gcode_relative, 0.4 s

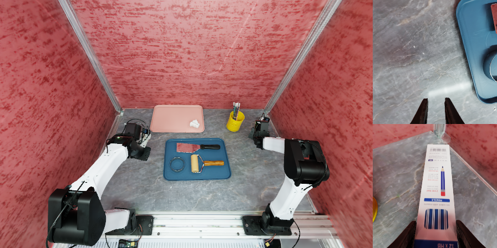R 476 -404 59, 65 -42 -63, -52 -85 4, 47. L 296 271 118, 31 -9 -95, -27 -96 0, 20. Camera -52 59 797, 63 -1 -77, 0 -100 1

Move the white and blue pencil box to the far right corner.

T1 G91 G1 X49.4 Y-27.0 Z-5.8 A0.8 B-0.2 C11.1 S37.0
T2 G91 G1 X0.0 Y0.0 Z0.0 A0.0 B0.0 C0.0 S19.5
